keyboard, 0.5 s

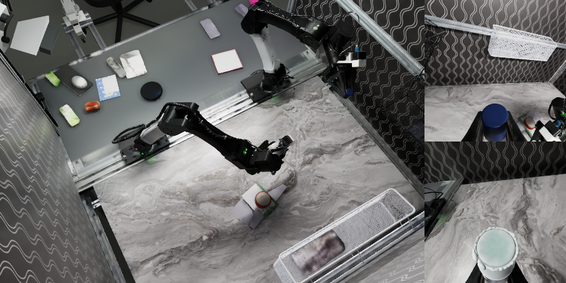R 260 1256 615, 71 40 58, 57 16 -81, 24. L 431 1003 691, 18 17 -97, -94 -26 -22, 23. Camera 1390, 0 89 46, 100 0 0

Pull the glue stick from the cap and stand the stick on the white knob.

R> d13 f15 s6 k1 e3 l3 x24 L> d50 r24 s2 i3 q7 l2 x11
